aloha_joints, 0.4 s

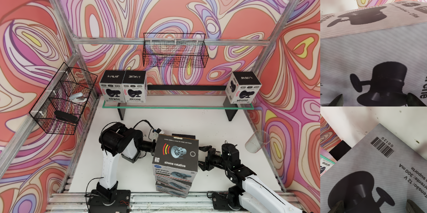R joints 21 42 10 0 -31 110, 200 -135 93, 49 73 -47, -73 5 -69, 69. L joints -27 119 27 86 76 -77, 216 19 89, -19 -98 -2, -15 1 99, 69. Camera -155 54 881, 66 2 -75, 3 -100 0
[-0.471, 2.076, 0.479, 1.509, 1.320, -1.338, 0.74, 0.374, 0.737, 0.170, -0.006, -0.536, 1.928, 0.74]

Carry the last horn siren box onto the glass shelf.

[-0.514, 2.046, 0.515, 1.475, 1.268, -1.349, 0.75, 0.422, 0.745, 0.196, 0.072, -0.574, 1.943, 0.75]
